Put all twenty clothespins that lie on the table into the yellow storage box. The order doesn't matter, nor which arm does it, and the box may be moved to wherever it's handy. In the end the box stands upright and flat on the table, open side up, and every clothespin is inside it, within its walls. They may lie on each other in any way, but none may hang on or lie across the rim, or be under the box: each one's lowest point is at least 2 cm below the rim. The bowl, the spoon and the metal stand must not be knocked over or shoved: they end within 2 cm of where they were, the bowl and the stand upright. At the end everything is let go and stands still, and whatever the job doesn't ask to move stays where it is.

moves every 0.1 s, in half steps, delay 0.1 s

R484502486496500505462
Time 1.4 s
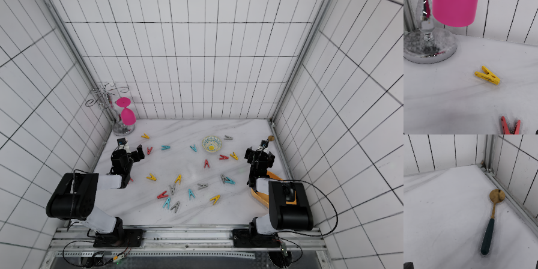C550 R585687383539529587592493461092 L406692391486527595598493517092

R468506471493502508462
R454506457486504514480
R451508448480508520500
R458516442472512524500
R460522440468514524500
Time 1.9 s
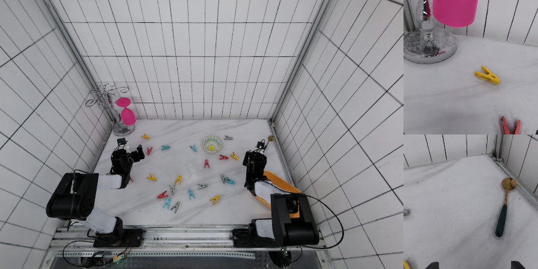C550 R576687378535537586593497464055 L406692391486527595598493517092

R460520440468516524500
R460520440466518524500
R462520437466520524500
R462518435466520522500
R463516433466522522500
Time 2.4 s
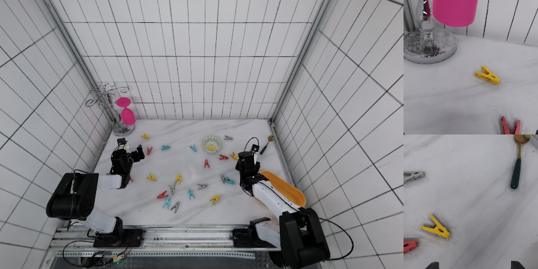C550 R565690369530558576592504461055 L406692391486527595598493517092

R465512434469522520500
R465508434470522519500
R465510434470522519500
R465510434468522518500
R464512436466524517500
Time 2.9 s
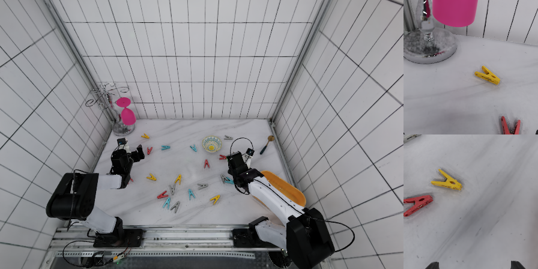C550 R554693358525575562588509454055 L406692391486527595598493517092

R460514434466522517500
R457514433466520517500
R457512431466520517500
R455510432464522517500
R455508432464522517500
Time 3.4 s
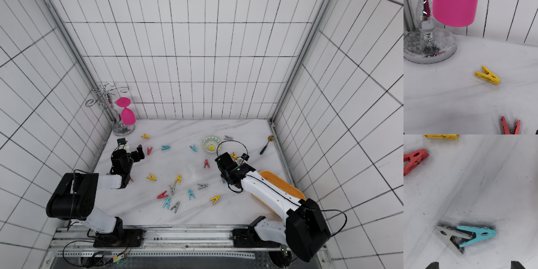C550 R543695347519588543582509444055 L406692391486527595598493517092

R455508432464522517500
R455508430464522517500
R455508430463520514500
R455506432463520514500
R455506432464520512500
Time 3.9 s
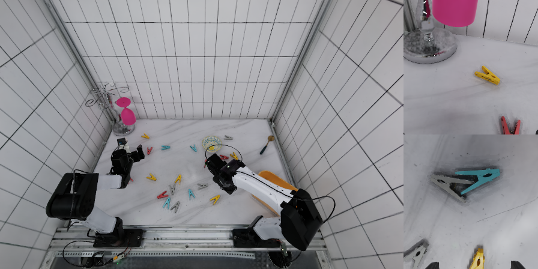C550 R533697338512596525576507435055 L406692391486527595598493517092

R460504436466518511500
R463504439467518509500
R472506449472516507500
R478510456475514504500
R489514466480510501500
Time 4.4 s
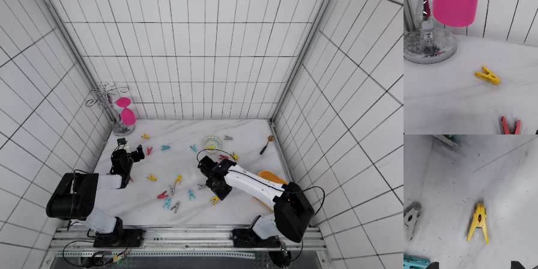C550 R524699329504600508570502428055 L406692391486527595598493517092

R496516475483508500500
R503518482485506499500
R505520487488504498500
R509524488491504497500
R512524490493504495500
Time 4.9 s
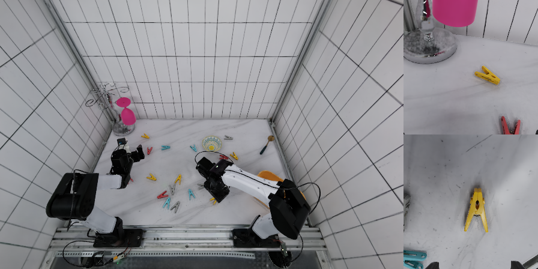C550 R521702326501600501568500426055 L406692391486527595598493517092

R514524490494502493500
R514524490494502493500
R514518492494502493500
R514514490496502494500
R514508492496502494500
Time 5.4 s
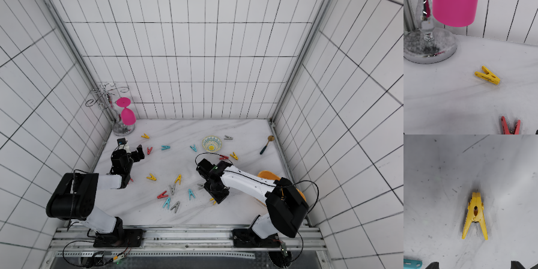C550 R521705326501600500567499426055 L406692391486527595598493517092

R514506490496502494500
R514504490496502494500
R514504490494502493500
R514504490494502493500
R512504490496502494500
R510504491
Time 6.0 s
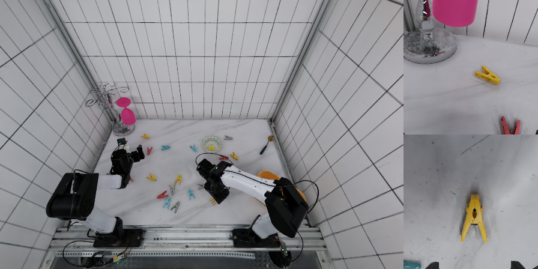C550 R522706326502600499567498426055 L406692391486527595598493517092

R507502494
R503500497
hold
hold
hold
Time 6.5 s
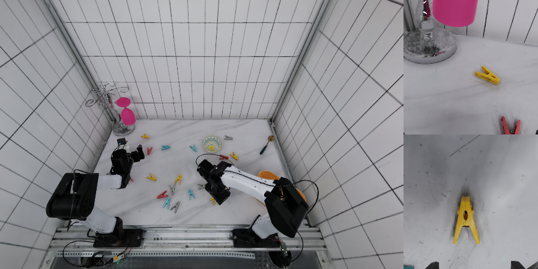C550 R523706325503600497566496425055 L406692391486527595598493517092

R500506504
R500510504
R500514506
R497516508
R496518511
R496516511
R495516513
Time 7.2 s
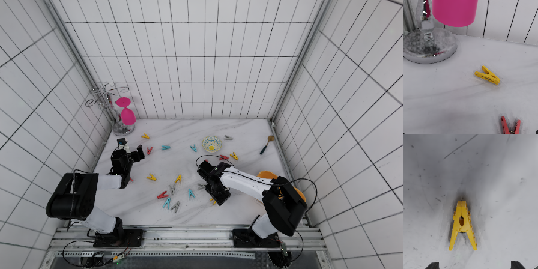C550 R523708324505600496566494425055 L406692391486527595598493517092

R494518515
R494516515
R495518513
R495518513
R496516511
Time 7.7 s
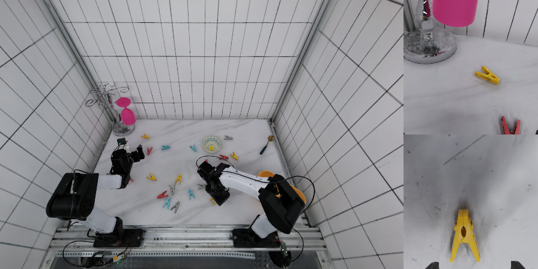C550 R524711325505600496565494424055 L406692391486527595598493517092

R496516511
R494518511
R494516511
R494518511
R494518511
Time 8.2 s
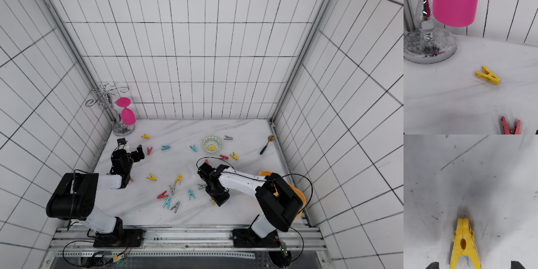C550 R524714325505600496565494424055 L406692391486527595598493517092

R497516509
R497518509
R494518511
R494516511
R494518511
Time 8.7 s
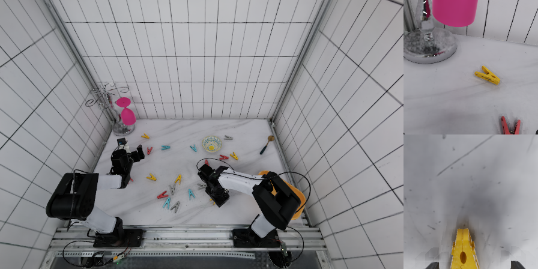C550 R524718325505600496565494424055 L406692391486527595598493517092

R494518511
R495518509
R495518509
R500500500500500500500
R500500500
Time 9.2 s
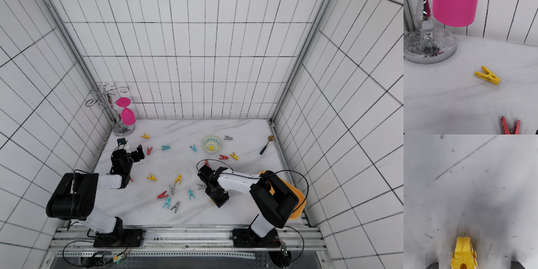C550 R524719325505600496565494424055 L406692391486527595598493517092

R500498500
R499496502
R499496502
R497496501502500501460
R497496501502500501460
R499496502502500501465
R499496504502500501483
R499496504502500501485
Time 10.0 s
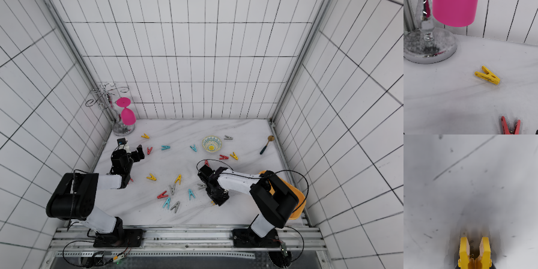C550 R524719325505600496565494424016 L406692391486527595598493517092

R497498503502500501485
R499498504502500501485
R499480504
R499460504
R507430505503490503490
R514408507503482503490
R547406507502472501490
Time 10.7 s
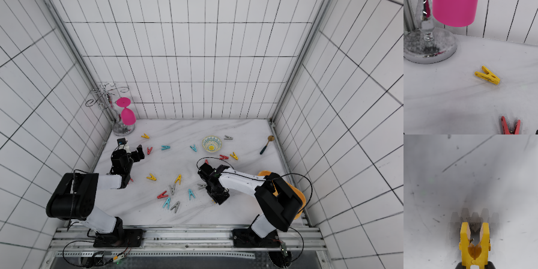C550 R524713326503600498566496425008 L406692391486527595598493517092

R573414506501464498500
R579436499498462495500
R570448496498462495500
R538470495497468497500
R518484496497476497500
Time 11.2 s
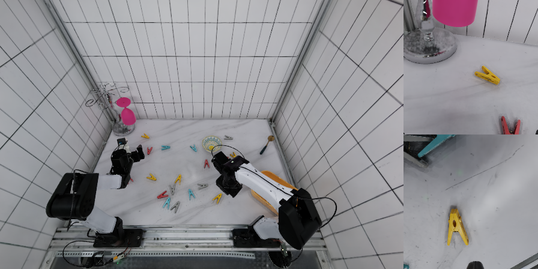C550 R536699329502600500575498434000 L406692391486527595598493517092

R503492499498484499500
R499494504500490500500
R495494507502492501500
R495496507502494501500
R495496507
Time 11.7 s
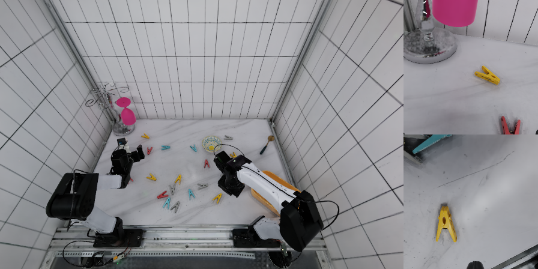C550 R537697328503600499580497440000 L406692391486527595598493517092

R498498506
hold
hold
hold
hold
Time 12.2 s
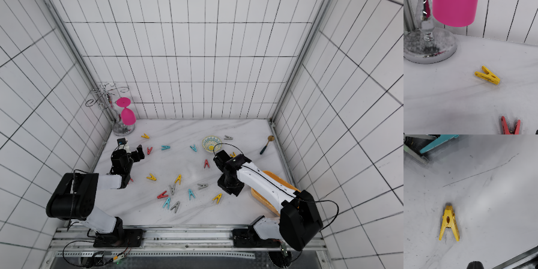C550 R537697329503600499581497441000 L406692391486527595598493517092

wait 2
R480504497500502500540
R462508494500504500540
R447512493500506500538
R444512496501508503514
R451514501503512503507
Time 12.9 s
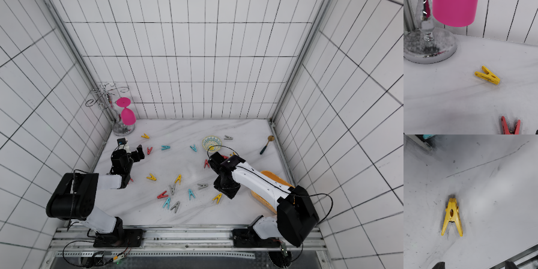C550 R532698327505600498582495442049 L406692391486527595598493517092

R458516504503512503500
R469518503503510503500
R479520505503508503500
R485520505503508503500
R492524504501506503500
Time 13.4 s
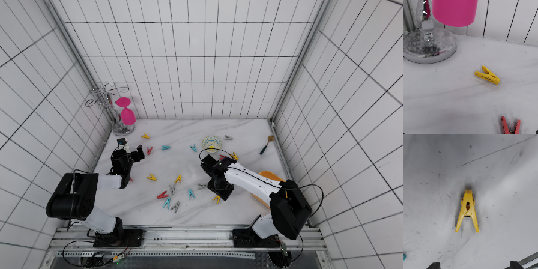C550 R526701328504600499579496439053 L406692391486527595598493517092

R496528499
R500530496
R501530496
R501528496
R502522494
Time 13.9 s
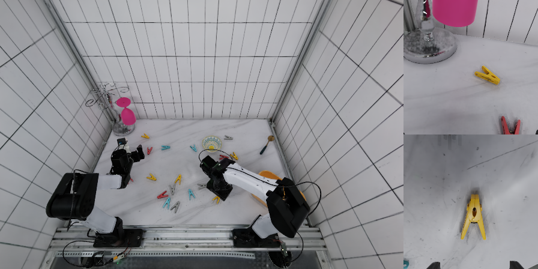C550 R525705328504600499579496439053 L406692391486527595598493517092

R502518494
R502514494
R503512492
R503512492
R503512492
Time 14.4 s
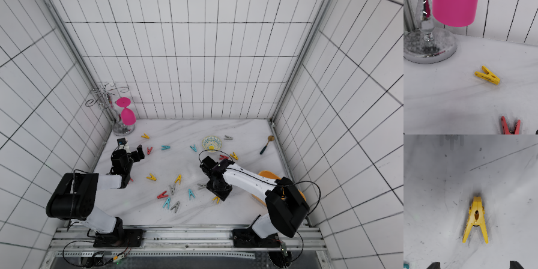C550 R525706329503600499579497439053 L406692391486527595598493517092

R505510493
R501506496
hold
hold
hold
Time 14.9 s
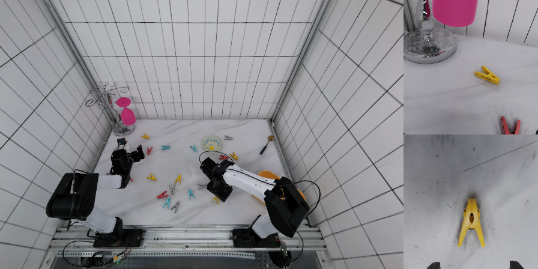C550 R526707328504600499578496438053 L406692391486527595598493517092

R502514501
R503528503
R505536504
R503534510
R500526511
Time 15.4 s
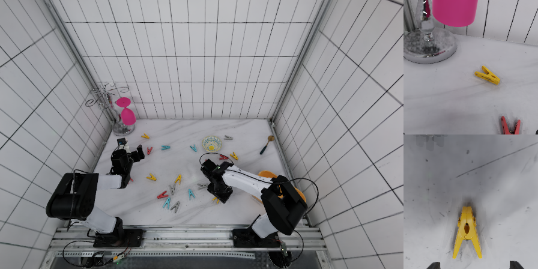C550 R527712328505600497577494437053 L406692391486527595598493517092

R497522509
R495520507
R496518505
R496516505
R497516503
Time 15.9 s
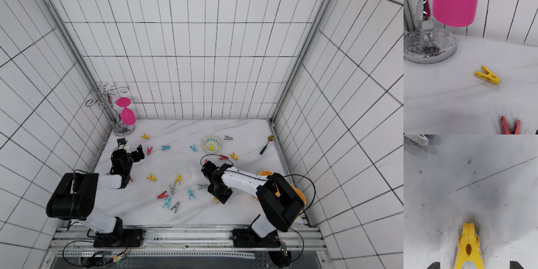C550 R527716328505600498577495437053 L406692391486527595598493517092

R497516503
R497518501
R497512503
R497506503
hold
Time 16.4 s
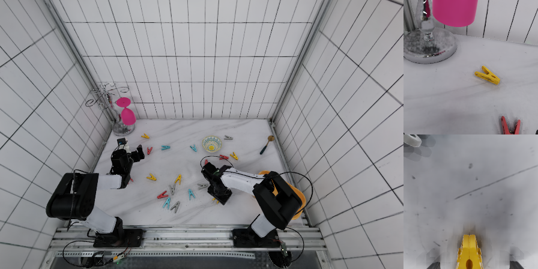C550 R527719329504600498577496437053 L406692391486527595598493517092

hold
hold
hold
R500500500499498502460
R501500498499498502460
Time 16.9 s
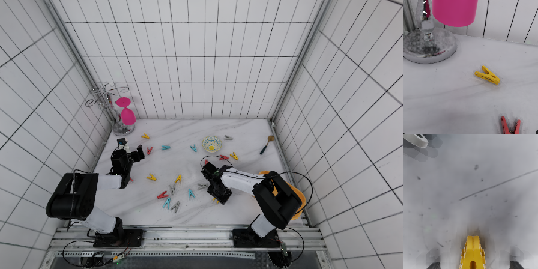C550 R527719329504600499578496438044 L406692391486527595598493517092

R501500498500500500466
R501500498500500500483
R501500498500500500485
R501500498500500500485
R501500498500500500485
R501482498
R501464498
R513434500500494500490
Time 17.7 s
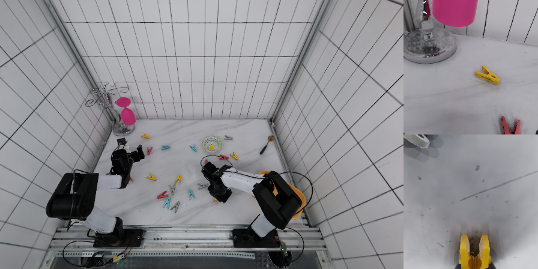C550 R527719329504600498578496438016 L406692391486527595598493517092

R521406508504490501490
R544398514506482502490
R569404510504478500490
R573424504500476496490
R564438500498476495490
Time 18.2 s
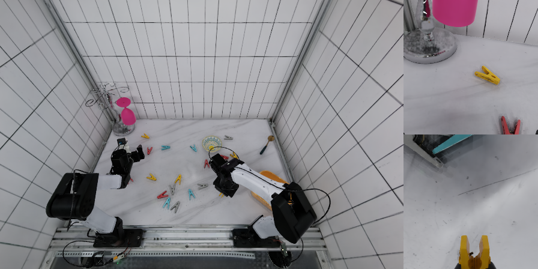C550 R534704331501600502581500442016 L406692391486527595598493517092

R537458499500478496490
R518474498501484498490
R506482500503490499490
R502484505503494499490
R500484506
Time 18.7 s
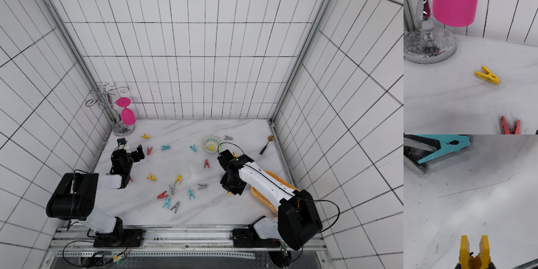C550 R540700331503600500586497449016 L406692391486527595598493517092

R500484506
R499486508
R500490506
R500494504
R503496503
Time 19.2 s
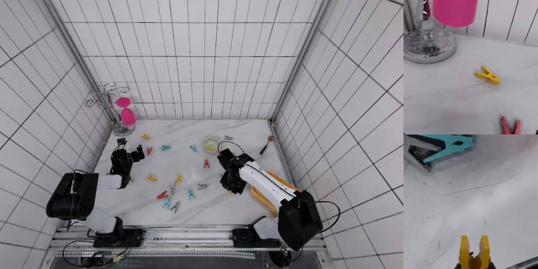C550 R540698331503600500587498450016 L406692391486527595598493517092

hold
hold
hold
hold
hold
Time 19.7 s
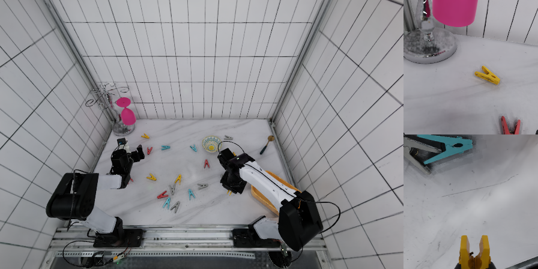C550 R540697332503600501587498450016 L406692391486527595598493517092

R518492503502496501490
R536484507502492501490
R555484508504482501490
R563490508504472500490
R566498505504464500490
R565506503503458499490
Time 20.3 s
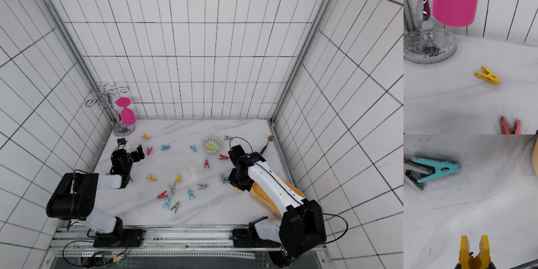C550 R549694335502600505589501454016 L406692391486527595598493517092

R566512499501456498490
R565514498499454497490
R562514500500454500490
R559514501502452501490
R556514504504452501490
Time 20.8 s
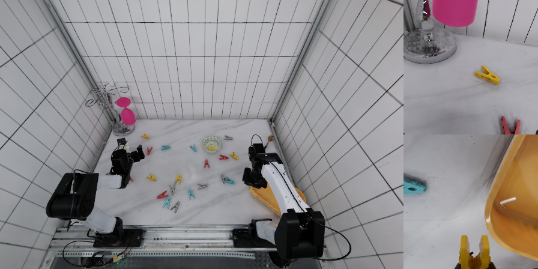C550 R565693337504600508596499471016 L406692391486527595598493517092

R552514509505452504490
R551516512505452504490
R552518515505452504490
R544530519507452505490
R541540522509452503490
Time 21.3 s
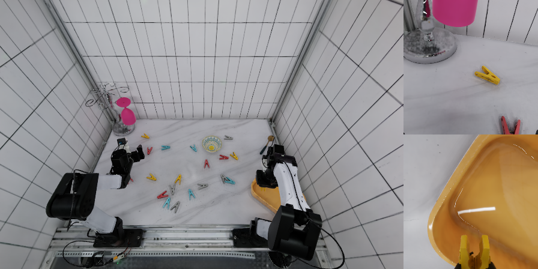C550 R579694337504599510600497492016 L406692391486527595598493517092

R521556523511452504490
R505574517509454505490
R490584515511456506490
R487584517513458505490
R489576519513466505490
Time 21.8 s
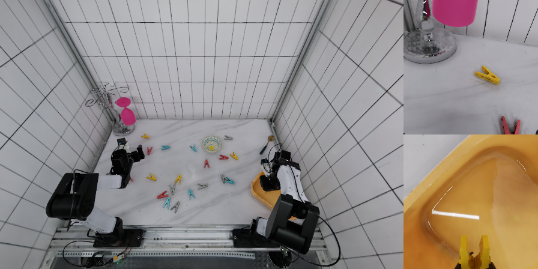C550 R584705338502599512599496516016 L406692391486527595598493517092

R492568523513474505490
R492546523511484504517
R491530518511490506517
R488516515508494507515
R486514508505496508500
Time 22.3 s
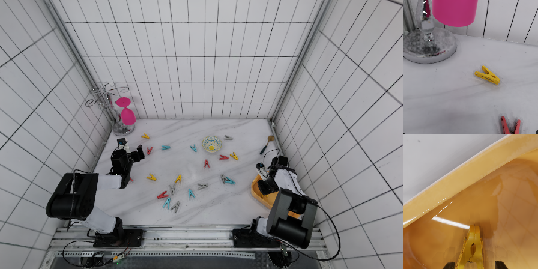C550 R584713341502599517596493528032 L406692391486527595598493517092

R484492503503496510500
R483468500501496509500
R472428500500488506500
R464392506501478503500
R444408503499470502517
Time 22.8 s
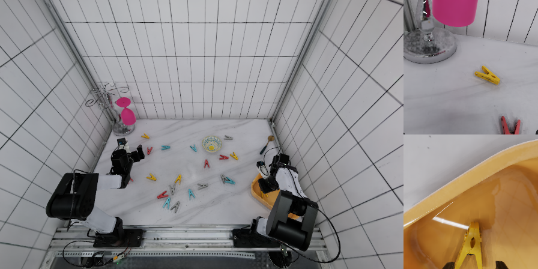C550 R584707342501598518595493531032 L406692391486527595598493517092

R427446490491466501517
R418488478485464501509
R423500482486466497500
R430498493491468495500
R432498498496470494500
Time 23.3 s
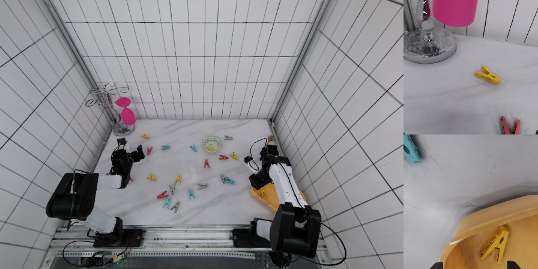C550 R569697344498599517583492555049 L406692391486527595598493517092

R435498504496472494500
R434498505496472494500
R435498508495472496500
R433500507495472496500
R434502505495472496500
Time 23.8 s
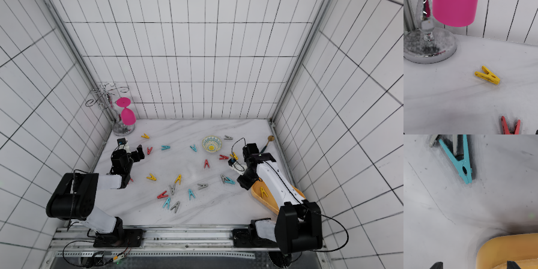C550 R554697345498599514567490574049 L406692391486527595598493517092

R432502505495472496500
R434504505495472496500
R433502507496470494500
R431502507496470494500
R431502507495468496500
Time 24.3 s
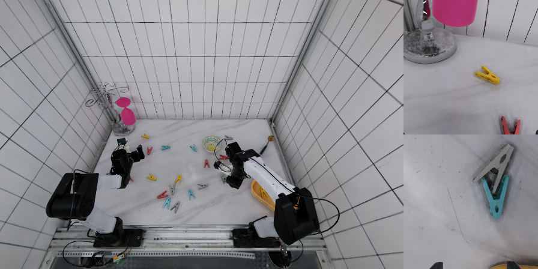C550 R539698346498599512548490587049 L406692391486527595598493517092

R432504505493468495500
R432504505493466495500
R431504502493464495500
R433504503493464495500
R434504501493464495500
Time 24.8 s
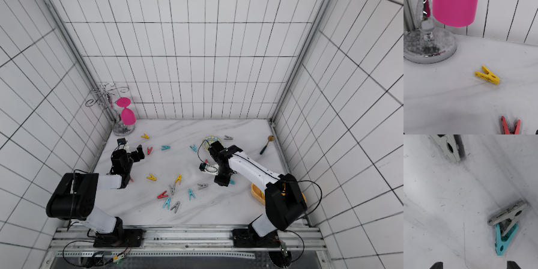C550 R523698348498600510524491597049 L406692391486527595598493517092

R434506501493464495500
R434506499493464495500
R437506498491464495500
R444508496491466495500
R449508494491470495500
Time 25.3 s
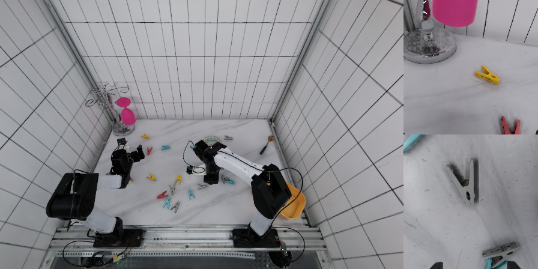C550 R508698350498600508501492600049 L406692391486527595598493517092

R462514492491474497500
R469518491492478497500
R480524490492484497500
R485528490494486498500
R488528493494490498500
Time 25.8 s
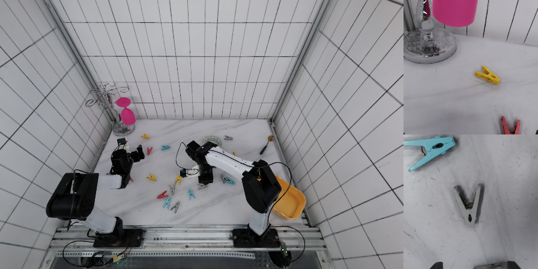C550 R503700349499600506489494599049 L406692391486527595598493517092

R489528494496492499500
R492532493494494498500
R493534491494496498500
R496536488494496498500
R499538487494496498500
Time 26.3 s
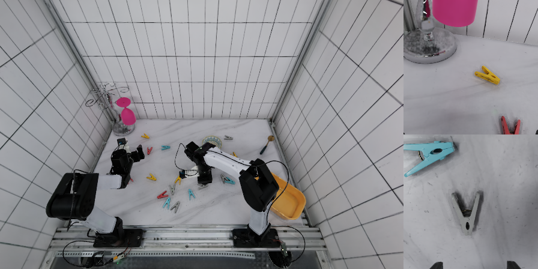C550 R502702350499600506486494599049 L406692391486527595598493517092

R499532487494498498500
R498524489494498498500
R498520489494498498500
R498520489494498498500
R499520487492498497500
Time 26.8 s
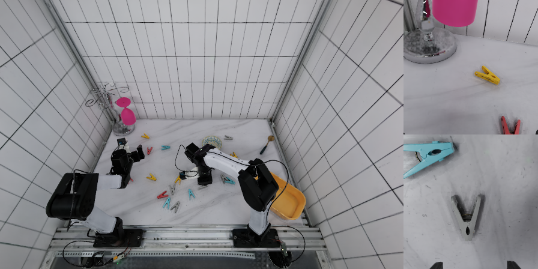C550 R502704350498600506486494599049 L406692391486527595598493517092

R499520487492498497500
R499518487492498497500
R500510489
R498502493
hold
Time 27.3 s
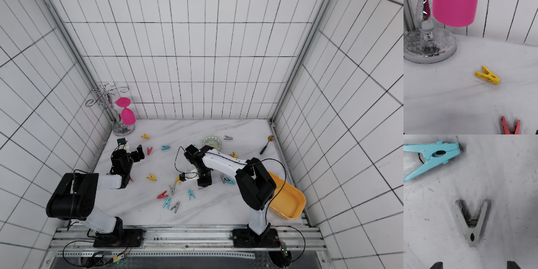C550 R502706349500600504485496599049 L406692391486527595598493517092

hold
hold
hold
hold
R500514500
R500528500
